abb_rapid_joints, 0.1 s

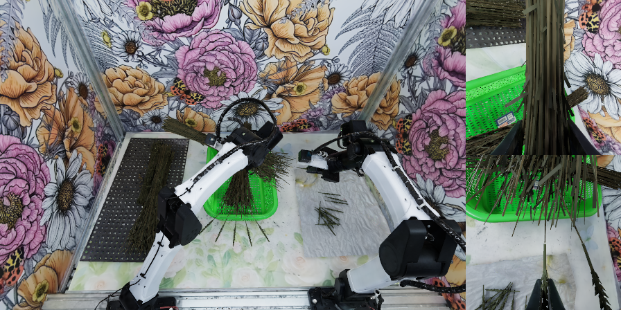R joints -2 87 82 -60 -27 -81, 347 -240 220, 39 44 -81, 92 -17 34, 7. L joints -48 132 143 -81 -48 -111, 422 24 246, 70 32 -63, 70 -42 57, 46. Camera -134 60 865, 65 -5 -76, -6 -100 2
T_ROB_R: MoveAbsJ [-2.3,86.9,81.5,-60.2,-27.3,-81.2], vmax, fine, tool0;
T_ROB_R: g_MoveTo 6.7;
T_ROB_L: MoveAbsJ [-47.8,132.1,142.7,-81.0,-47.5,-111.1], vmax, fine, tool0;
T_ROB_L: g_MoveTo 45.5;

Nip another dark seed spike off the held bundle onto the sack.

T_ROB_R: MoveAbsJ [-16.5,81.9,75.3,-66.2,-29.5,-96.8], vmax, fine, tool0;
T_ROB_R: g_MoveTo 0.0;
T_ROB_L: MoveAbsJ [-46.9,131.9,142.9,-82.2,-48.7,-110.5], vmax, fine, tool0;
T_ROB_L: g_MoveTo 2.1;
